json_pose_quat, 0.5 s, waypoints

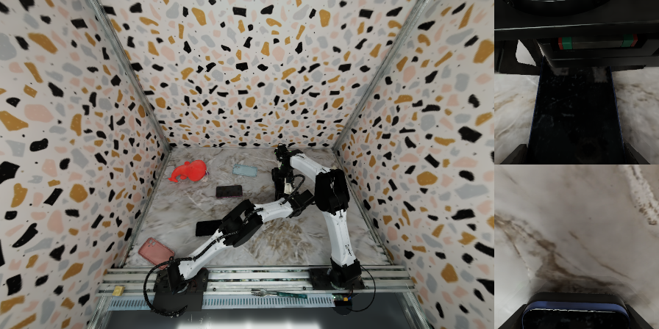R 475 -152 18, 16 1 -99, 0 -100 -1, 74. L 384 -153 26, 80 4 -60, 1 -100 -6, 74. Camera -54 61 794, 64 -2 -77, -1 -100 1
{"right": {"position": [0.475, -0.152, 0.018], "rotation": [0.003, -0.997, -0.001, -0.080], "gripper": 0.074}, "left": {"position": [0.384, -0.153, 0.026], "rotation": [0.027, -0.893, 0.010, -0.449], "gripper": 0.074}}

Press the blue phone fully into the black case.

{"right": {"position": [0.473, -0.153, 0.015], "rotation": [-0.003, -0.997, -0.002, -0.075], "gripper": 0.057}, "left": {"position": [0.392, -0.157, 0.046], "rotation": [0.011, -0.889, 0.002, -0.457], "gripper": 0.089}}
